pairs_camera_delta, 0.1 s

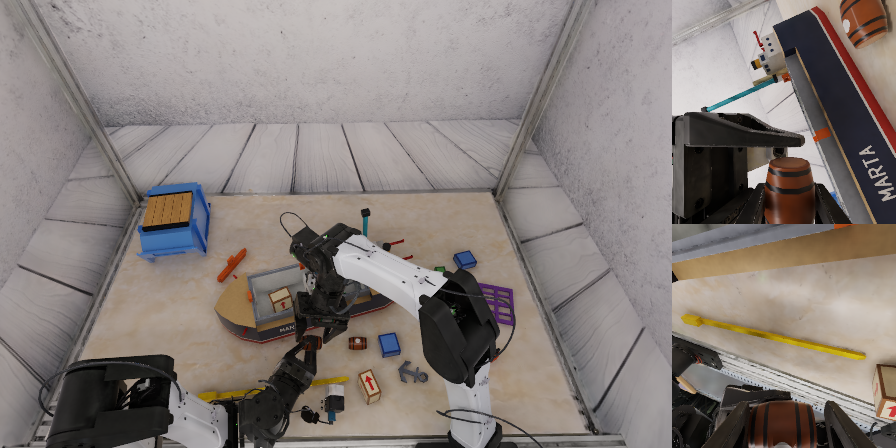R -49 231 784, -28 85 45, 94 15 30, 56. L -57 246 773, 39 -63 67, -36 56 74, 29. Camera 865, -1 -66 -75

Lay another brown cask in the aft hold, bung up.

R: position x=-1 y=-5 z=-6 rotation rx=+1.5 ry=-1.4 rz=+0.7 grip=-23 | L: position x=+0 y=+0 z=+0 rotation rx=-0.1 ry=+0.2 rz=+0.1 grip=-11
